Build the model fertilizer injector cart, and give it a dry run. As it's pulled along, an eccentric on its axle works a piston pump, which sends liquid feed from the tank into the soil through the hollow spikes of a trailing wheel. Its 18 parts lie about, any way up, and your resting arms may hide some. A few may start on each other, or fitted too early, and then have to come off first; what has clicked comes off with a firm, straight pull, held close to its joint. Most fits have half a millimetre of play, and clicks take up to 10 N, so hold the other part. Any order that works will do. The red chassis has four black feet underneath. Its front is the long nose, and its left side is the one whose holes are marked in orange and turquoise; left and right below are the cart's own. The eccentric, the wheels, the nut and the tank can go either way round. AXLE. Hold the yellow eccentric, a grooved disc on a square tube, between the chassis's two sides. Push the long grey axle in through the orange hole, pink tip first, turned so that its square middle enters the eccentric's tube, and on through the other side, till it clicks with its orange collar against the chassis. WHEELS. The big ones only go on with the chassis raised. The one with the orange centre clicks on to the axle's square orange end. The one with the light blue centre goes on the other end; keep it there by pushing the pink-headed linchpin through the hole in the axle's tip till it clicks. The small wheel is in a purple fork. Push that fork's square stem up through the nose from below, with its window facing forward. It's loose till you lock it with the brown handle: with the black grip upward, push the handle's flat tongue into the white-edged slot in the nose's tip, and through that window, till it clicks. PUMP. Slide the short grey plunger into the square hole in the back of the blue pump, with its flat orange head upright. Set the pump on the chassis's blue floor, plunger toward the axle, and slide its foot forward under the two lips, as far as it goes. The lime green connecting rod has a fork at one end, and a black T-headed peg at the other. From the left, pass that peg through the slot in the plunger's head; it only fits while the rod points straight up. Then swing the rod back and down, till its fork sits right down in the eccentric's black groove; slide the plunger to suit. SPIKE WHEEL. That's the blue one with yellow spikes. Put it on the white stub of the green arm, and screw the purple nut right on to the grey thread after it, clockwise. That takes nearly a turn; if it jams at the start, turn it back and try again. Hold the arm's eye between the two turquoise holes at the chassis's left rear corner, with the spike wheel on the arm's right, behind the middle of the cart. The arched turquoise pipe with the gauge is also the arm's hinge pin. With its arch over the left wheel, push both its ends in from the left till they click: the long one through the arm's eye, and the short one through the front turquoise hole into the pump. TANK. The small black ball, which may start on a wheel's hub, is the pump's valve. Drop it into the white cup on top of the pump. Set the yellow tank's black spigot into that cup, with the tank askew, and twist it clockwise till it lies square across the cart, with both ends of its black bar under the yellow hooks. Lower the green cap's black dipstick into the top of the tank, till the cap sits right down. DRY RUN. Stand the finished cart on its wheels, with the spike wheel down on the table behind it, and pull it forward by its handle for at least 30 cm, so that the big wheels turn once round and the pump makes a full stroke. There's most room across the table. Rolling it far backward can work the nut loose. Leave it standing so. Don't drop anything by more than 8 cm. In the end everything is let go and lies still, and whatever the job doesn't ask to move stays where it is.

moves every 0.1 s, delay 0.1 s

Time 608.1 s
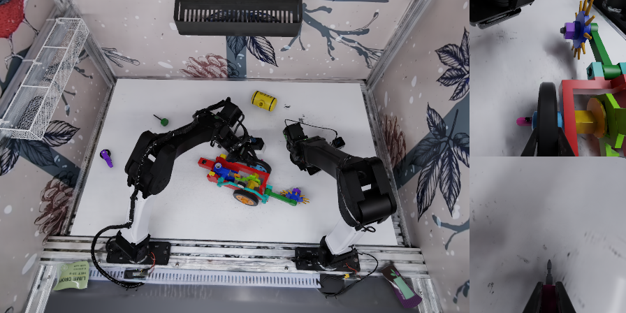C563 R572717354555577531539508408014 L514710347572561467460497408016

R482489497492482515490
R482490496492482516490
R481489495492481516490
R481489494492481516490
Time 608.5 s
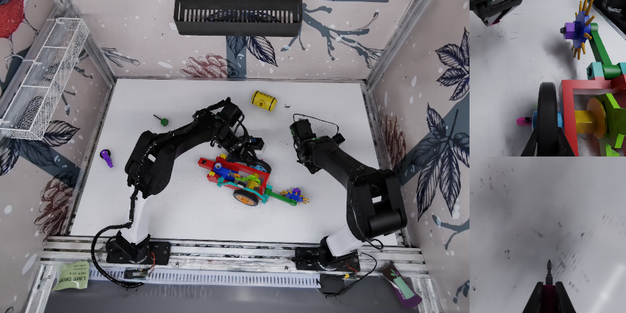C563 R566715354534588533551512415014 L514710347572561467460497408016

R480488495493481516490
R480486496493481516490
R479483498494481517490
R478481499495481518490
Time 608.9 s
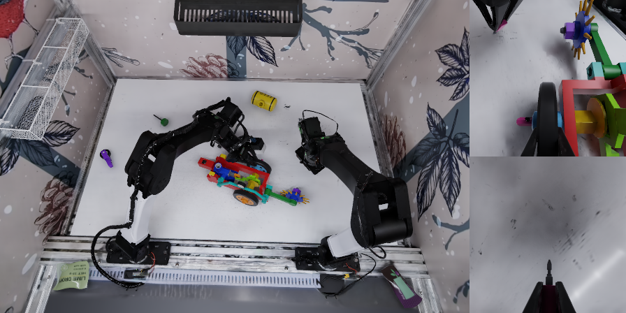C563 R560715352512595529562516423014 L514710347572561467460497408016

R478480499496481518490
R477480498496481518490
R477480497496481518490
R477481497496481518490
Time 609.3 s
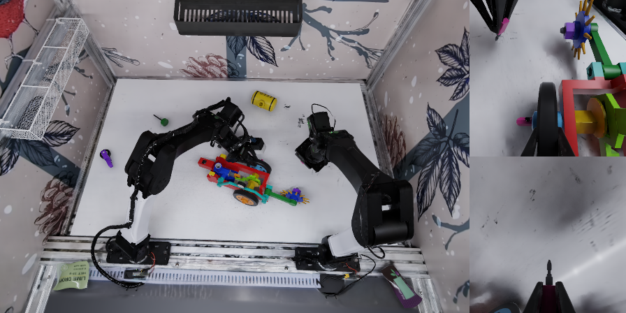C563 R554711351488596524569526432014 L514710347572561467460497408016

R478483496495481518490
R478486495494481518490
R478488494493481518490
R477488494494481519490
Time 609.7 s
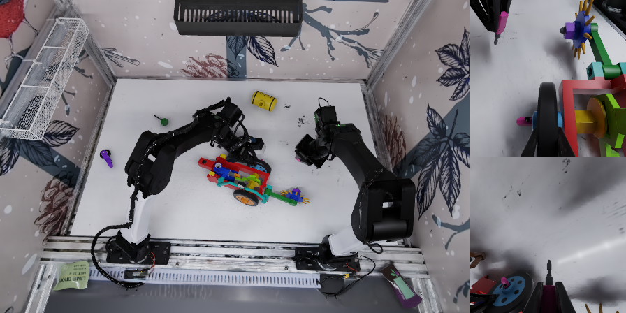C563 R549707351467593517573537442014 L514710347572561467460497408016

R477487493494481519490
R477486493494481520490
R478485493494481520490
R478484492494481520490
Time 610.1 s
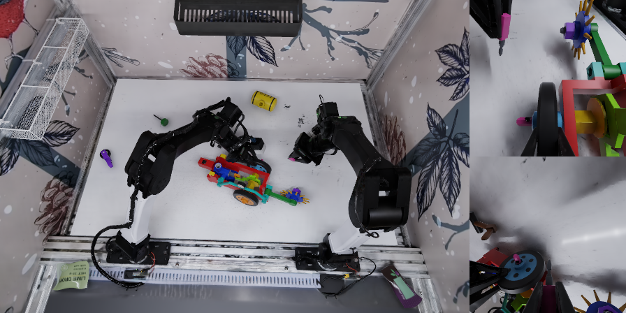C563 R542705351448585505573548451014 L514710347572561467460497408016

R479484491494482519490
R480484490494483518490
R483486490495485517490
R484487490495486516490
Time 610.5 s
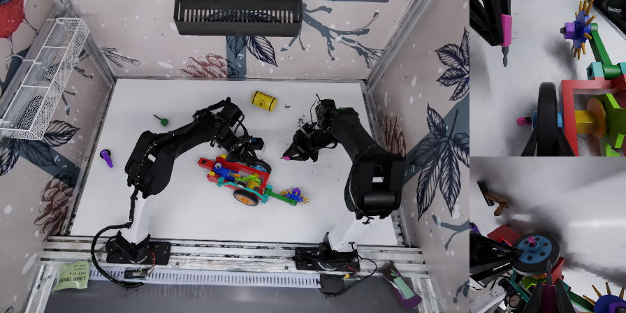C563 R537703350434575492571558460014 L514710347572561467460497408016

R486489491495489514490
R487490493496490512490
R489492494497492509490
R490494496497494507490
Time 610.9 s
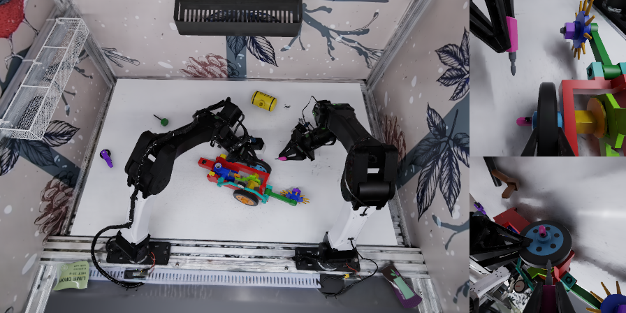C563 R534702349427567484567565464014 L514710347572561467460497408016

R490496497497495506490
R490497497497495505490
R489499497498496504490
R490500498498497503490
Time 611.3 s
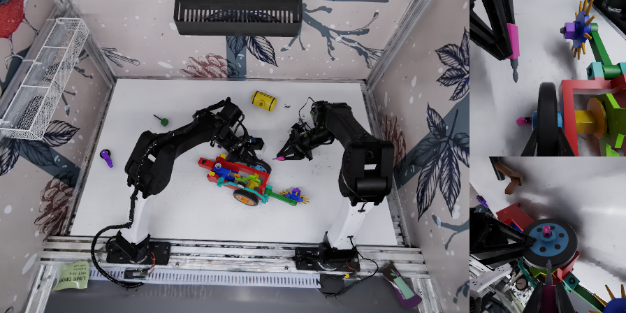C563 R532703350425564481566567465014 L514710347572561467460497408016

R491501499499498503490
R491504500499498502490
R493504500
R494503499
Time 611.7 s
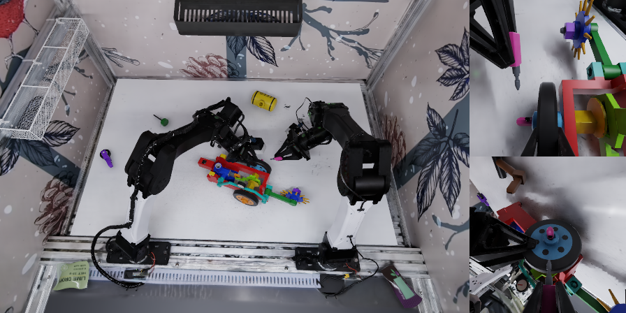C563 R530703350425563481565568467014 L514710347572561467460497408016

R496501498497499501490
R496500497497499501490
R497500497497499501490
R497500497497499501490
R497499497
